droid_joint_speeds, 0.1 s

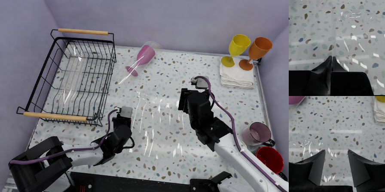R joints 28 68 45 -9 28 15, 341 -201 168, 88 -6 -47, -6 -100 2, 56. L joints -54 95 27 38 -40 -20, 294 75 37, 91 -15 -40, -17 -99 -1, 2. Camera 5 -14 867, 44 1 -90, 1 -100 0

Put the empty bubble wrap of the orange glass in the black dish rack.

[0.00, 0.00, 0.00, 0.00, 0.00, 0.00, 0.36, -0.18, -0.80, 0.61, -1.77, -0.19, -0.26, 1.00]
